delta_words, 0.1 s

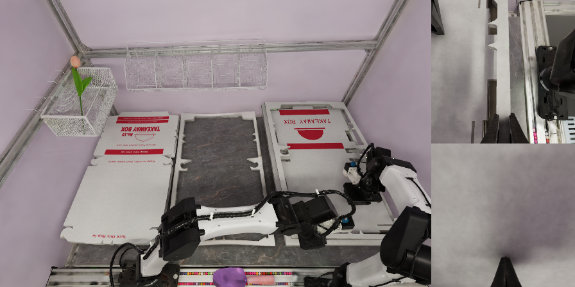R 456 786 327, -2 100 3, 100 2 0, 0. L 292 729 196, 62 78 -3, -2 -2 -100, 13. Camera 876, -3 79 61, 100 3 0

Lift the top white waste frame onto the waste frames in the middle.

R left 2 down 24 near 10 tipnear 5 tipleft 1 L left 1 down 16 near 3 tipnear 3 ccw 1 tipleft 2 close 13
